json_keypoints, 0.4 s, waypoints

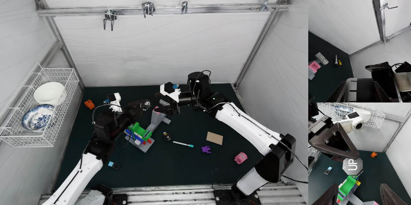R 313 52 350, 14 95 -29, 97 -8 22, 66. L 306 125 346, 78 -62 -2, -29 -39 88, 43. Camera -129 82 875, 64 -2 -77, -4 -100 -1
{"right": {"points": [295.5, -61.2, 384.4, 270.9, 55.8, 340.4, 354.3, 48.9, 359.1]}, "left": {"points": [212.4, 199.8, 347.6, 297.2, 112.9, 373.4, 315.5, 137.4, 317.8]}}

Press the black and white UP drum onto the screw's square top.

{"right": {"points": [261.5, -76.0, 366.6, 246.0, 47.7, 340.2, 326.1, 33.8, 366.7]}, "left": {"points": [203.7, 203.1, 332.7, 283.8, 112.9, 354.9, 302.0, 132.8, 311.6]}}
